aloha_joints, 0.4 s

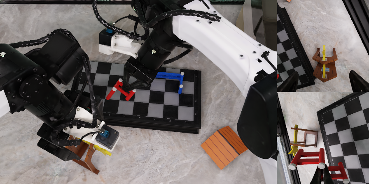R joints 33 128 119 -76 -34 -30, 324 23 152, -24 51 -83, 85 -30 -43, 5. L joints -35 84 70 -68 17 82, 196 102 168, -5 -33 -94, -88 46 -12, 87. Camera -24 -11 731, 50 1 -87, 1 -100 -1
[-0.619, 1.458, 1.226, -1.188, 0.302, 1.424, 0.94, 0.571, 2.225, 2.070, -1.328, -0.598, -0.523, 0.05]

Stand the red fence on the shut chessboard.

[-0.714, 1.534, 1.281, -1.316, 0.085, 1.366, 1.00, 0.684, 2.314, 2.163, -1.434, -0.078, -0.732, 0.00]
